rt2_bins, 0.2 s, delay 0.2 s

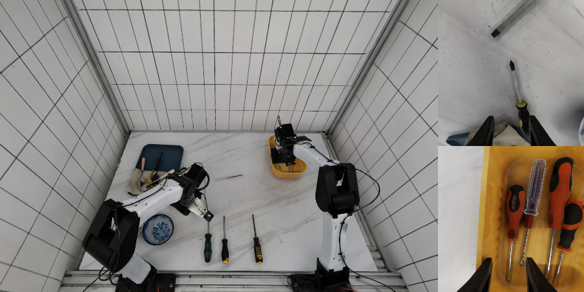R 508 -228 66, 40 1 -92, 7 -100 2, 38. L 272 175 64, 19 3 -98, -80 58 -14, 39. Camera -115 53 891, 65 0 -76, 0 -100 0

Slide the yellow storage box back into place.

0 127 130 127 128 128 128 152 132 136 127 129 128 136 145
